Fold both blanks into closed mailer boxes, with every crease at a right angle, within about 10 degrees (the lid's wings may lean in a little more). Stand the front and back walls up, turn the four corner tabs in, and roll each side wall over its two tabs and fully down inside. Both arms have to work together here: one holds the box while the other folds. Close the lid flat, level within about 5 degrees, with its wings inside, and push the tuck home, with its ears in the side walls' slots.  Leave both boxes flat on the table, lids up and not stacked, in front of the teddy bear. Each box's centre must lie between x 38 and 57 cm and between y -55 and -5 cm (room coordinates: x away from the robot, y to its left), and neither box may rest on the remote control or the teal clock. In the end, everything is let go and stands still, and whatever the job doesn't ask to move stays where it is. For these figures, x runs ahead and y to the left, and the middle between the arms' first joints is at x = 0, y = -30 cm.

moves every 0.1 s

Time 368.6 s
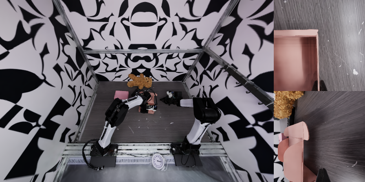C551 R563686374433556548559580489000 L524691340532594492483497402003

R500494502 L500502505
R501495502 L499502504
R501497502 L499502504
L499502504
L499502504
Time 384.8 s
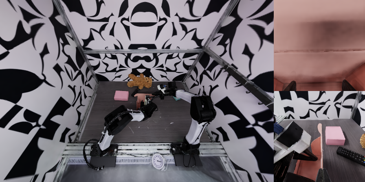C551 R535652367402520503502499600001 L522675364502540592600503496065

R500513501497502495500 L491494499501500498500
R500513501497502495500 L474491501502501497500
R500513501498502495500 L471492500502500498500
R500513501498502495500 L477483502502500497500
R500513501498502495500 L491473505505500494500
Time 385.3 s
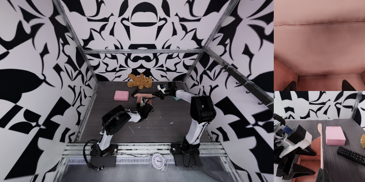C551 R535652367402520502502499600001 L513679363501543590600506496065

R500513502498502495500 L496473503505501494500
R500513501498502495500 L498478502504500495500
R500513502498502495500 L499481503503500496500
R500513502498502495500 L510481500503499497500
R500513502498502495500 L519482497503498497500
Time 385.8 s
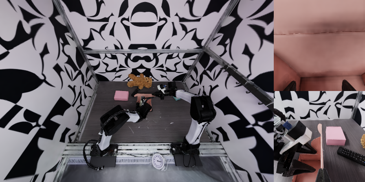C551 R535652366402520502502499600001 L512678363502542591600505496065

R500513502498503495500 L521480489503499497500
R500513502498503495500 L519479482503499496500
R500513502498503495500 L511486483
R500513502498502495500 L503487490502498499500
R500513501498502494500 L497485497502496499500
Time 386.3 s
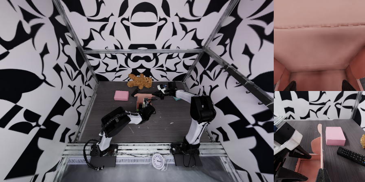C551 R535652367402519502502499600001 L518677358505542591600503493065

R500513501498502494500 L496485499503496499500
R500513502498503494500 L496485500503496499500
R500513503498503494500 L497484500503497498500
R500513503498503494500 L498485500502498498500
R501513503498503494500 L500487499502499498500
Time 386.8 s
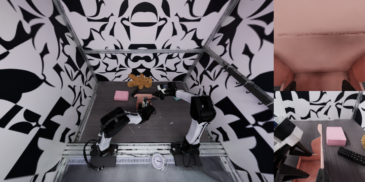C551 R535652366402519502502499600001 L517674359502540591600503496065

R501513503498503494500 L501492499
R501513503498503494500 L502498499
R501513503498503494500 L502502499
R501513503498503494500 L502502500
R501513503498503494500
R501513503498503494500
R501513503498503494500
R501513503498503494500
R501513504498503494500
R501513504498503494500
R501513504498503494500
R501506503499502498500
R501499501500501501500
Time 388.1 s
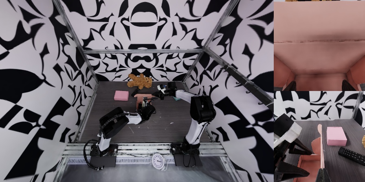C551 R534652366402519501501500600001 L517672358502539592600502497065

R501500501500501501522
R501500502501501500522
R501498503502501499516
R501491505505501500500
R501487505506501500500
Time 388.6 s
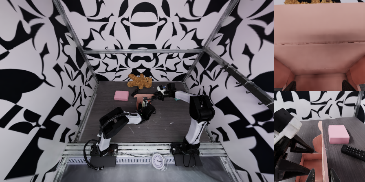C551 R534656365402518500501505600021 L517672358502539592600502497065

R501487505506501500500
R518484491503498500500 L500500484499498498500
R536481478500496500500 L499499469499496497500
R552475484496498501500 L502499456497494486493
R562475491491500502500 L500497451495492476493
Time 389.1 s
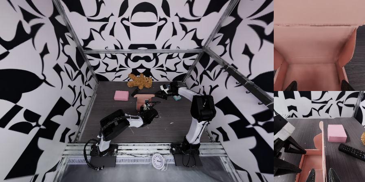C551 R543651365402522500500500600021 L522674349506541591600494496061

R551493507468506500494 L499494457492488461481
R539504523448512498494 L501494464490486451484
R523513524436516496492 L505498471489486446477
R507522516431516495495 L510504474488488444485
R493529511430515494494 L514507480487489443478
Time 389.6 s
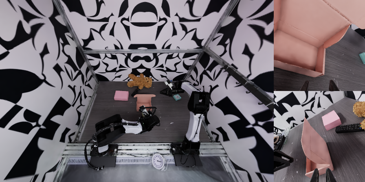C551 R555656374403526502516553584011 L526673336519544588580441512026

R488534516431516494500 L517506485488490441485
R479538514433516494500 L514509492488492444477
R472538511434517494500 L511515496489493449485
R464533507443515495492 L504527505492497469500
R458530504449514496492 L499532512495499487500
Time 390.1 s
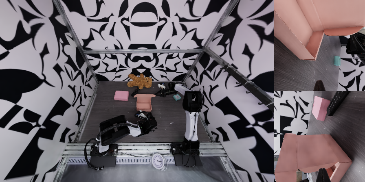C551 R544669376405532496530593519000 L532679334534540585536411527000

R457524493467508497500 L496528517498500496500
R458516486483503498500 L493524520499500499500
R474505491495501500500 L494515518499500500500
R489490502503501501500 L495509516
R499478511508502502500 L498502511
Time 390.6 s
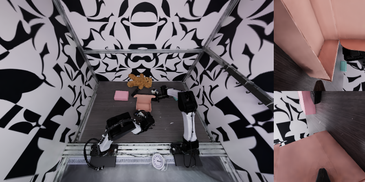C551 R530680370406533489534594492000 L529687340533542585535411530000

R504477511508502502500 L500500507
R504478509507501501500 L500501503
R504480507506501501500 L499501503
R504483506505501501500 L498502503
R502488504504500501500 L498501503
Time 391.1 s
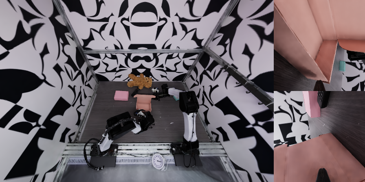C551 R531676372406533492533594496000 L530687341534541584534411529000

R500494502 L497502503
L498501502
L498501500
hold
L499501499
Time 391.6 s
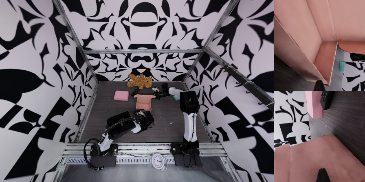C551 R531674373406532493533594498000 L530687341534541584535411529000

R499502499 L499501499
R500502499 L499502499
R499502499 L499502499
R499502499 L499502499
R500502500
R500503500
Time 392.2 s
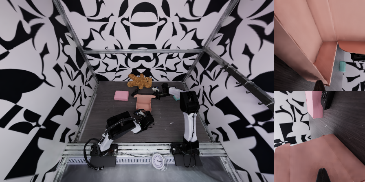C551 R531674373406533492533594498000 L530687341534541584535411529000

R500502500
R500503499
R500503499
R497503490498500498500
R494503480497499497500
R496504473495497493500
R496499470494495491500
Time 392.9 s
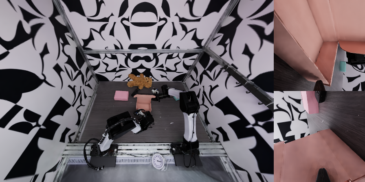C551 R531677368407534489535593493000 L529687341534541584535411529000

R494491479498493488500
R492487484500491486500
R493487490502493489500
R497493491501495492500
R503502490499498494500
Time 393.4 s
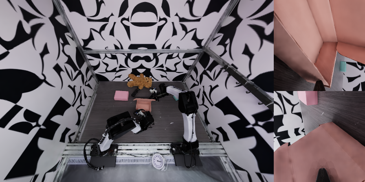C551 R527674365411542482543590497000 L529688341534541584535411529000

R504502494499499495500
R503500497500500496500
R503500498500500497500
R502499498
R502498499
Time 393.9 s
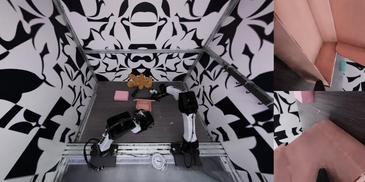C551 R528675363413545481547588496000 L529688341534541584535411529000

R501497499
R501496499
R500496499
R500497500
hold
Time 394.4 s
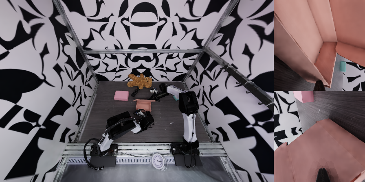C551 R528674363413546481547588496000 L529688341534541584535411529000

hold
hold
L484499496499496499500
L469499492497492498500
R500503497499500497500 L461498496498489499500
R500506495497500493500 L464488505501487497500
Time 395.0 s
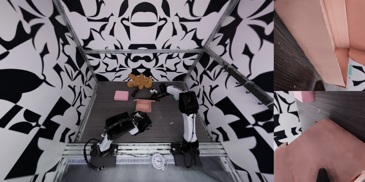C551 R528674363414546481548588496000 L521692338529545584536413535000

R501508493497500487500 L478483511503489497500
R501509490496499483500 L485485511502491498500
R500509491497500478500 L491487507502494498500
R500508493499501476500 L494487504502496498500
R500507501503505476500 L495487502502497499500
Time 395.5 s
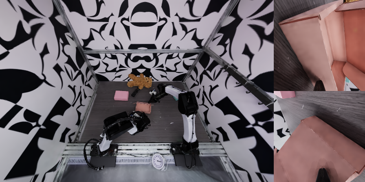C551 R528678359425562478565576495000 L517691340524545586532412536000

R499506506507508477500 L494487499502497499500
R499506511513513480500 L495486496502497499500
R498509513518517482500 L496486493502497499500
R500511511521519487500 L496486492502497499500
R500511512524519491500 L497488489
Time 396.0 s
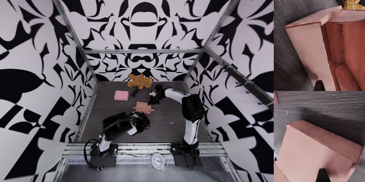C551 R528681355440580495580560495000 L515690338523544587530412536000

R500512512521517495500 L497488489
R498512513518514498500 L497488491
R497512513512509500500 L498488493
R498513509507505500500 L498489494501499500500
R498512509504503499500 L498490496
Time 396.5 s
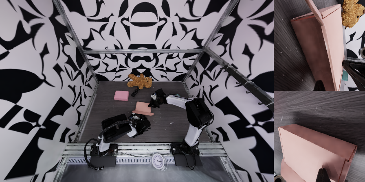C551 R529685353442581511581558495000 L516689335523543587530412536000

R499512508502503498500 L497491498
R500512507501503498500 L498491499
R500512506501503498500 L498491499
R500512506501503498500 L498491499
R500512506501503498500 L498492499
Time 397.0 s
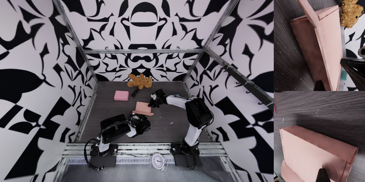C551 R528685354442580513581559496000 L515687335523543587530411536000

R501512505501502497500 L499495499
R501512503500502497500
R502511500
R502511499498501498500
R503511499498501498500
